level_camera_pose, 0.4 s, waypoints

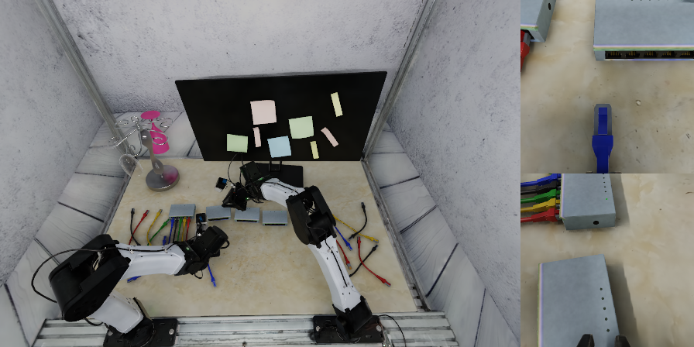R -144 822 580, -78 62 5, 7 1 100, 11. L -200 836 427, -10 70 71, 99 1 13, 6. Camera 877, 0 74 67, 100 1 0
R464705395422562505507501600011 L450709357490570571599501513006

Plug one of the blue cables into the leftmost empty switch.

L450712363492569572599501511000
